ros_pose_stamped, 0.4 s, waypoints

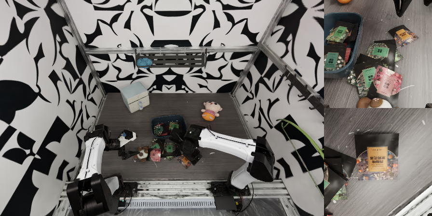R 153 -71 129, 6 -7 -100, -75 -66 0, 87. L 186 207 188, 22 -84 -49, -97 -22 -5, 86. Camera -124 71 883, 63 -1 -78, -1 -100 0
right_pose: {position: {x: 0.1525, y: -0.0708, z: 0.1290}, orientation: {x: 0.911, y: -0.411, z: 0.043, w: 0.018}}
right_gripper: {position: 0.0866}
left_pose: {position: {x: 0.1862, y: 0.2068, z: 0.1877}, orientation: {x: 0.667, y: -0.546, z: 0.409, w: 0.298}}
left_gripper: {position: 0.0865}

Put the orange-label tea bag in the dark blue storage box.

right_pose: {position: {x: 0.1542, y: -0.0766, z: 0.1286}, orientation: {x: 0.909, y: -0.411, z: 0.061, w: 0.034}}
right_gripper: {position: 0.0878}
left_pose: {position: {x: 0.1824, y: 0.2042, z: 0.1841}, orientation: {x: 0.673, y: -0.529, z: 0.404, w: 0.322}}
left_gripper: {position: 0.0878}
